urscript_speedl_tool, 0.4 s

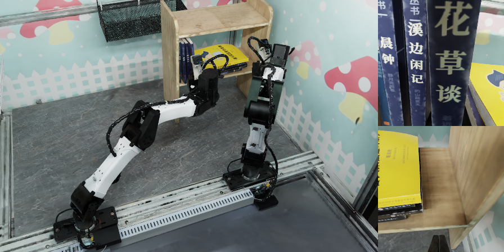R 294 765 1256, -22 42 88, 97 -3 25, 0. L 25 752 1199, -37 -2 93, 92 -14 37, 9. Camera 1018, 1 66 75, 100 -1 0

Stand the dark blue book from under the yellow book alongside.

speedl(in_tool([0.000, 0.000, 0.000, 0.00, 0.00, 0.00]), a=5) # right
rq_move(255) # right
speedl(in_tool([-0.005, -0.006, 0.027, -0.02, 0.00, -0.04]), a=5) # left
rq_move(255) # left
